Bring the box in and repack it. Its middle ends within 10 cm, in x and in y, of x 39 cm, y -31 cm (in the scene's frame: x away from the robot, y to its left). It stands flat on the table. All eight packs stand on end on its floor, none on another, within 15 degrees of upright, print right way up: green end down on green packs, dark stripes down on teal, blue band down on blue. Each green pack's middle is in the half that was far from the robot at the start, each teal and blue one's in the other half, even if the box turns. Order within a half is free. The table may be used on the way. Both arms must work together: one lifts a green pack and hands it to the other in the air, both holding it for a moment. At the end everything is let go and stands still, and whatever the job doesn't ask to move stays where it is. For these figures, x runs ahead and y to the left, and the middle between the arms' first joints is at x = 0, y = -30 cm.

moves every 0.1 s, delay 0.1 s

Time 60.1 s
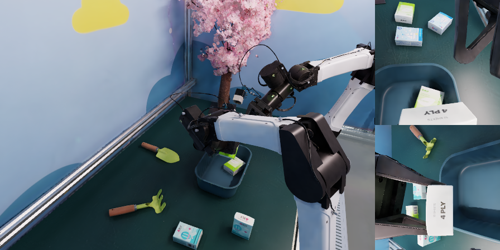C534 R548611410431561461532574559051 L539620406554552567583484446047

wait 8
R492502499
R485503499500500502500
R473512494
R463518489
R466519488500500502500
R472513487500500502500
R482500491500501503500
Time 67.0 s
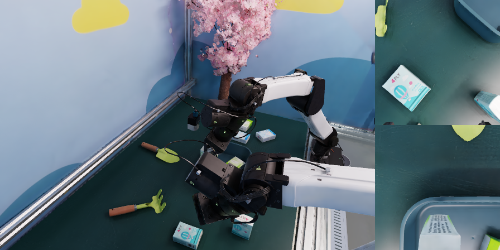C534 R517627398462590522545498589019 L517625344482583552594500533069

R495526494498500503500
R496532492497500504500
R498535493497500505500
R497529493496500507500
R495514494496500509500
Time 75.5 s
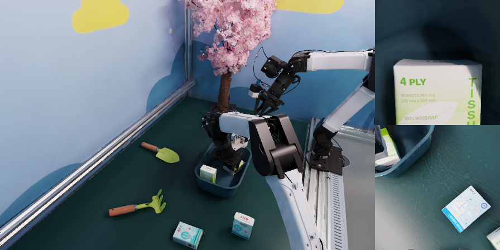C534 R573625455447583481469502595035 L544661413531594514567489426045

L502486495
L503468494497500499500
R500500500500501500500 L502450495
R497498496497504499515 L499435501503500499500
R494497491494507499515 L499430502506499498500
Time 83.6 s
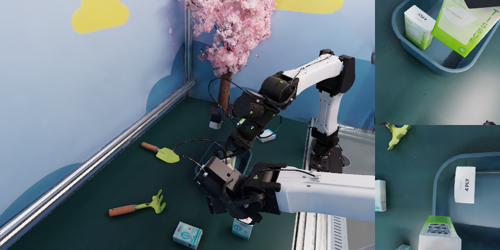C534 R530623387450587500541524588019 L529629357499570571595478523075

R512512514522505488500 L496527441480458495500
R513509518515505491500 L497527439479457495500
R511506518510505494500 L498527437479457494500
R510506516508505495500 L499527437479457494500
R508505514507504497500 L499527437480458495500
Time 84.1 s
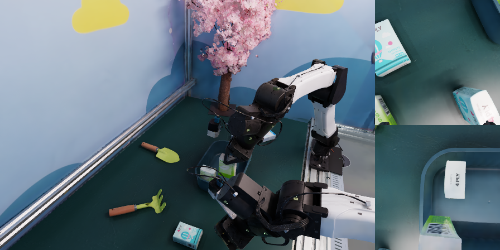C534 R531625386458590515543505590019 L528636337473584547572485568075

R506505513506504497500 L500524443482462496500
R506506512506504497500 L501521448484466497500
R507506511505503497500 L500515461488475498500
R505505510505503497500 L501511471490482499500
R504505507503502498500 L501507481493489500500
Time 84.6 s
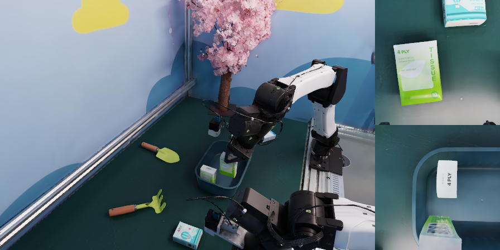C534 R532625388460590518544502590019 L528643321465591520540496592075

R503504505502501498500 L501506487495493500500
R501502502 L501505490496495500500
R501502501 L501504492497496500500
L501504492497496500500
L501504492497496501500
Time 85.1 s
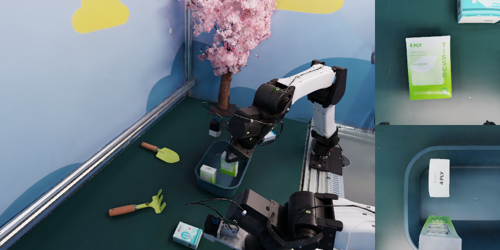C534 R533626389461590521546499589019 L528644319464592516535498594075

L501503493497497500500
L500502496
hold
hold
hold
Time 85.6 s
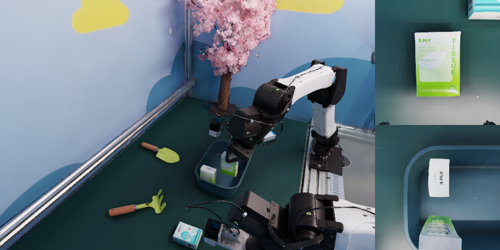C534 R533626389461590521546499589019 L529645317464592512532501595075

hold
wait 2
R496505499499500501500 L492504505502501503500
R493511498499500502500 L483509508502501505500
R491525498 L475526511502501505500
R489535497498500503500 L469539514502501504500
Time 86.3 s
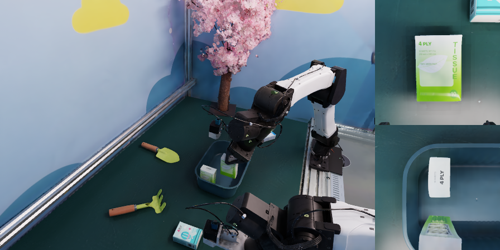C534 R533629389462590521546499589019 L527647317463592512532501595075

R490544498499500503500 L473539512502501503500
R490546498498500503500 L476530510502501504500
R489536498498500503500 L479511509503501506500
R490525498498500504500 L484501507503501506500
R491510498498499504500 L489497505503501505500
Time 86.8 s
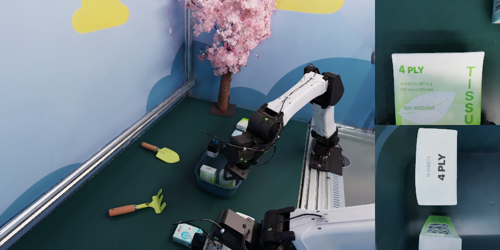C534 R533648390464590522546496589019 L523662319466594511532501595075

R493502499499499503500 L494498503502501503500
R495499499 L496499502
R497499500 L498500501
R498499500 L498500501
L498500501
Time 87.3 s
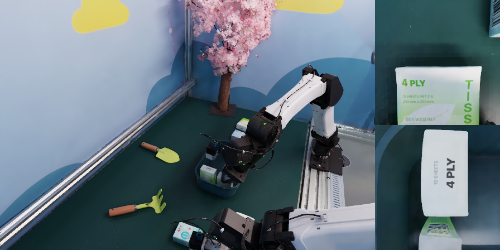C534 R532649389461590522546498589019 L521661320464593511532501595075

L498499502501501501467
L498500501500501501467
R500500501500500500517 L499500501500501500482
R500500500499500500517
R501500500500500499510
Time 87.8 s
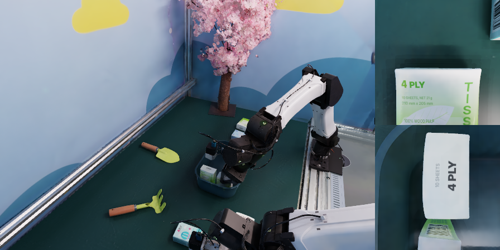C534 R531649389461589521545499589030 L520661320463592512532501595044

R502499500
R503493500 L501500501
R505486501501500498500 L502500500
R503465499499500499500 L504494502501502499500
R500444497497499501500 L506489503501505498500
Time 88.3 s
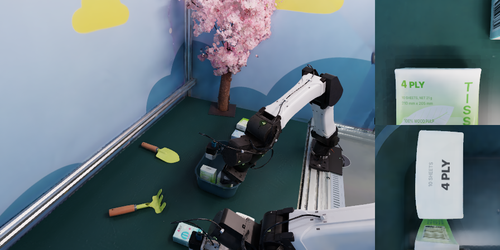C534 R532649390462590523546497589035 L520661320463592512532501595044

R502433500488499507500 L508470506503509498500
R508432506480499510500 L507451509506513499500
R520436517471498515515 L505431515509517502500
R522438520463498520515 L507424519510521503500
R525444521459497523508 L513438531511526502500
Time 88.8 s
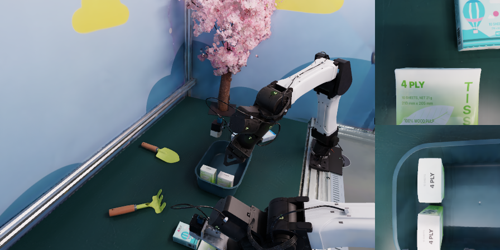C534 R536631395456589508546515587045 L519645323461589523543496590044

R521444517456496525500 L516454541513529503500
R516449512460495524500 L521475556515534503500
R514452508463495523500 L522483569518539505500
R508460501472495519500 L520484577520541508500
R506468497479495515500 L517483579522541510500
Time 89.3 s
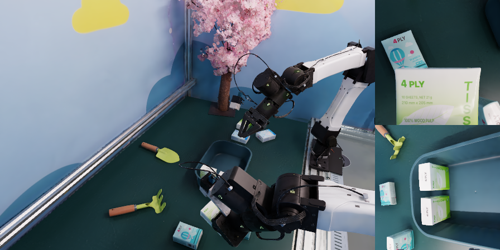C534 R547619410437573474542560568049 L523631340471581550574486566044

R500474492487496511500 L517484579523541510500
R499480491492496508500 L517483578523541510500
R498482491494497507500 L518483578524542511500
R499483493495498506500 L519479578525542511500
R499484493496498506500 L518473578527542512500
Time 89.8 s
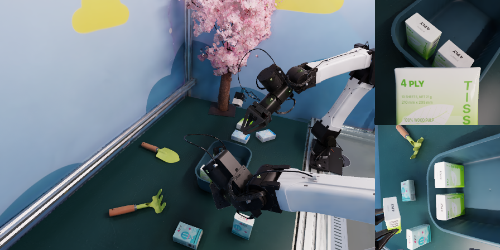C534 R548615411433566466537570561049 L530632368500567574597481518044

R500484494496498506500 L517470579528542512500
R500486495497498505500 L517472570526538511500
R500490497498499503500 L517476562523534509500
R499496498 L515479544518526506500
L512482532514519504500
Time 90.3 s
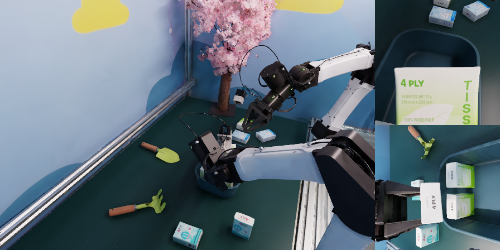C534 R548612410431562463533573559049 L534629395530550581595491470044

L510485517510512502500
L509488509507508501500
L508490506505506500500
L507491505504505500500
L507491505503504500500
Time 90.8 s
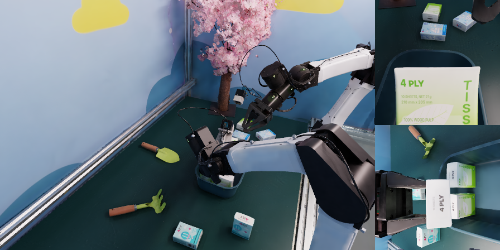C534 R548612410431561462533574559049 L535627400537545581592497460044

L506492506503504500500
L505493505502503499500
L503496503
hold
hold
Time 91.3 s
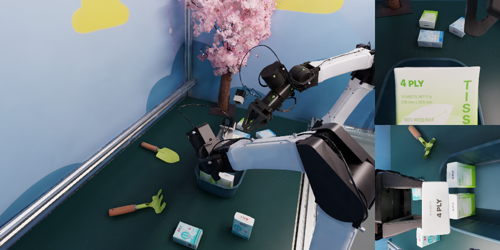C534 R548612410431561462533574559049 L536625401539542582590498457044

hold
hold
hold
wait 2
R492500500500499502500
R484500501501498503500
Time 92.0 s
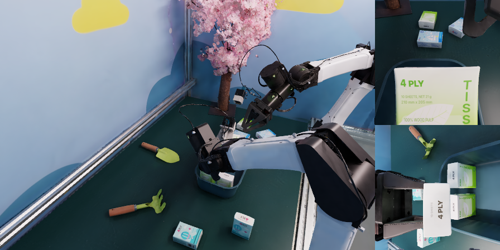C534 R547612409431561462533574559049 L536625401540542581590498457044

R473508496501498504500
R466514490501498504500
R470515488500499504500
R476511490500499504500
R486500492500499505500
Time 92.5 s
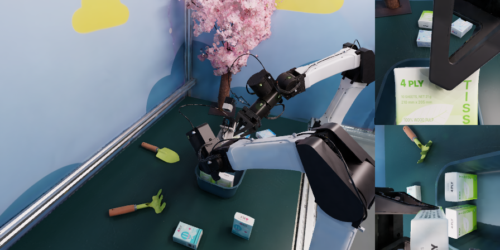C534 R538619407432563462533572560049 L537625401540542581590498457044

R492495496500500504500
R495494498500500503500
R496496499
R497498500
R498499500
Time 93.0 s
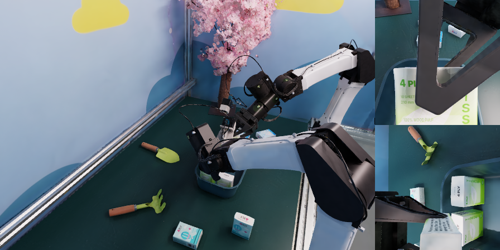C534 R536619406431561461531574560049 L537625401540542581590497457044

hold
hold
R499501500500500501467
R500501500500500500467
R500501500500500500482
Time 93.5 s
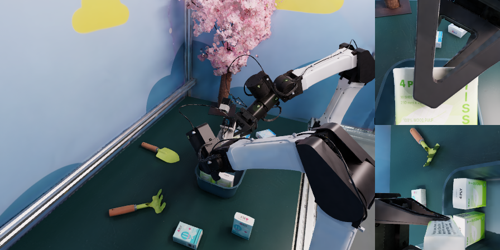C534 R536618406430560462530574560026 L537625401540542581590497457044

hold
hold
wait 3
L501501499500501500525
L501501499500501500525
R501502500 L500499492500501500515
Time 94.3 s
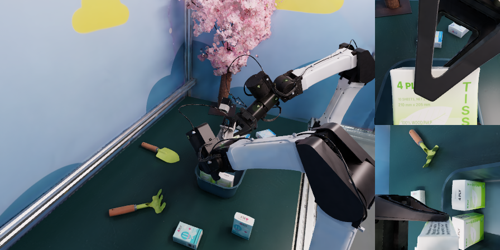C534 R535618406430560462530574560019 L536625401540543581590497457061

R503504500 L498497485499502500500
R503507502504500496500 L489489470499501500500
R502510503507501493500 L481479458500499500500
R499514505516501489500 L475479452498491499500
R494514508523502486500 L479482452495484499500
